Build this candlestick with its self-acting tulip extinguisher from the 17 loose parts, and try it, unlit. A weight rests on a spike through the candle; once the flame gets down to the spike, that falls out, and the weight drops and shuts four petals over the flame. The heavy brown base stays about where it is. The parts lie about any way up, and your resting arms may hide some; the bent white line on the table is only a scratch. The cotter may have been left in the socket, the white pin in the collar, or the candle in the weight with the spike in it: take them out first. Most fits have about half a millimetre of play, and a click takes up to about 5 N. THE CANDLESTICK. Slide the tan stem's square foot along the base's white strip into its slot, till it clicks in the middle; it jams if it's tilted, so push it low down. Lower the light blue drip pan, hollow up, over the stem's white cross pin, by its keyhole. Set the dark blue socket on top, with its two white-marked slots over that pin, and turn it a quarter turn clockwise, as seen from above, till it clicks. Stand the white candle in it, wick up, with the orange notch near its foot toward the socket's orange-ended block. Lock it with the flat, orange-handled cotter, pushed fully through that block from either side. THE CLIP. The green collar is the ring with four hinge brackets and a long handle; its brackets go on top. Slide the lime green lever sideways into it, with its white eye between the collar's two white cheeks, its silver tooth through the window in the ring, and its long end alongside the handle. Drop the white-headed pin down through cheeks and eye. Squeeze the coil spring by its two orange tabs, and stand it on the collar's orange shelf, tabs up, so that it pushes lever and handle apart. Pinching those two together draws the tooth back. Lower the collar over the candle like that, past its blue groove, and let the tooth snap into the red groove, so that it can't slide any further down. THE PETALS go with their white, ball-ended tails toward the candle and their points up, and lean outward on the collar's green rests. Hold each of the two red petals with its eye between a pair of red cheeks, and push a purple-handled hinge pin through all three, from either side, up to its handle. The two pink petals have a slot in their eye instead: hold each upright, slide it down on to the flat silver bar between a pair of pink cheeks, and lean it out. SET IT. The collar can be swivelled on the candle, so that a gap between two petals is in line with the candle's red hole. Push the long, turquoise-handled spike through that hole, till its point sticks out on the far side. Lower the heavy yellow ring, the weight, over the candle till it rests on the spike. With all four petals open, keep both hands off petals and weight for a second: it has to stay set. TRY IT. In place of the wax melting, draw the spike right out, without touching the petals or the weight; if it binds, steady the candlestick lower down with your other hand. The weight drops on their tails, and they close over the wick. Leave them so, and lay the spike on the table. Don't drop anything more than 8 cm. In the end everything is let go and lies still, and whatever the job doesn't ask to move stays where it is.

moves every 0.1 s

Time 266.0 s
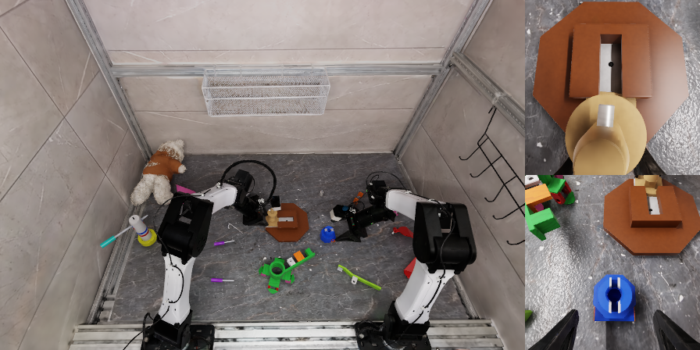C550 R566713366429571498498501600071 L507720381559581501501500400038

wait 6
L502501501
L504500501
L507500501
L509501500
L510500500
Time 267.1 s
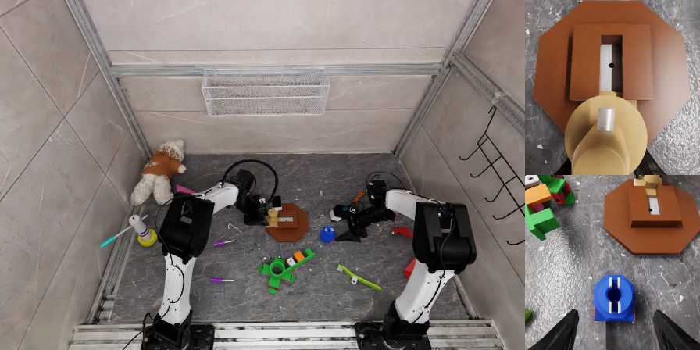C550 R566713366429571498498501600071 L508720381557582501501500400038

L512500500
L513500500
L512500500
L514500500
